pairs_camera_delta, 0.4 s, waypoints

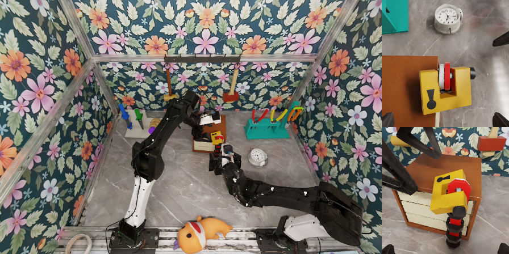R 138 126 823, -16 -57 80, 99 -14 10, 92. L 90 26 860, 71 48 52, -8 78 -62, 90. Camera 889, -1 -64 -77

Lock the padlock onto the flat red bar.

R: position x=+0 y=+0 z=+0 rotation rx=+0.0 ry=-0.1 rz=+0.0 grip=+1 | L: position x=-10 y=-2 z=-5 rotation rx=-0.7 ry=+0.5 rz=+0.4 grip=+1
